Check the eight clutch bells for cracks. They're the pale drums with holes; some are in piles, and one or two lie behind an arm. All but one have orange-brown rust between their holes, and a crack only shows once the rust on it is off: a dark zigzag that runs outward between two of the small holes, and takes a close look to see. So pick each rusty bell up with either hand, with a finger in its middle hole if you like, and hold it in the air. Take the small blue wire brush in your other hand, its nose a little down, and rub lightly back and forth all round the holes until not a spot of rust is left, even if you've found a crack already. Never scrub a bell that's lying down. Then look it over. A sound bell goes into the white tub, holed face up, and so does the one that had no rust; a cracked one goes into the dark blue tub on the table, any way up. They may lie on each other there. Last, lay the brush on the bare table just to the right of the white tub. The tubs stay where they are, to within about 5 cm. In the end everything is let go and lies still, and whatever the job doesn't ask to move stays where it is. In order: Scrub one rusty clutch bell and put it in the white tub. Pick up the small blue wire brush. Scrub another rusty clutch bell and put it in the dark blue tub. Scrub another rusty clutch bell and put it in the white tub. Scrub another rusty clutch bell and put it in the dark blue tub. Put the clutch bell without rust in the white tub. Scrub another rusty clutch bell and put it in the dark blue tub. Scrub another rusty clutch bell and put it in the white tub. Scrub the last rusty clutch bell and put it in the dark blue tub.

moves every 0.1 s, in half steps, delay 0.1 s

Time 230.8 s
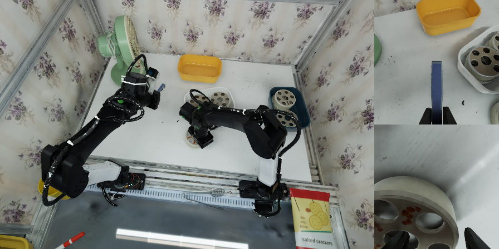C560 R520721351499600496558497418056 L477673387535562570589502454010

R500500500499498498460
R502500499499498498460
R502500499499498498460
R500500497499498498460
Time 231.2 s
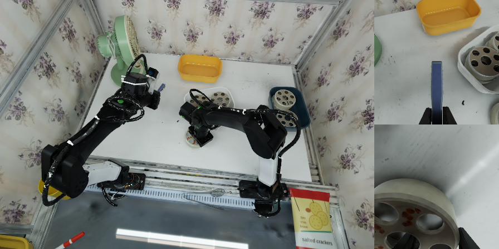C560 R520721351500600496557497418042 L477673387535562570589502454010

R500486497
R500470497
R502432499
R500392500
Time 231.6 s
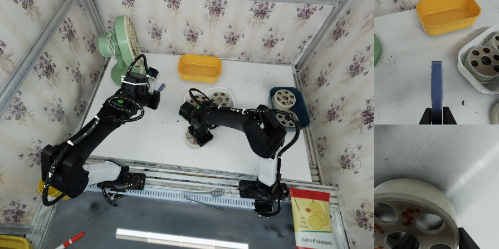C560 R520720351501600495557495418042 L477673387535562570589502454010

R500356507504494505490
R504336512506488505490
R529360516506460505490
R551388523505436504490
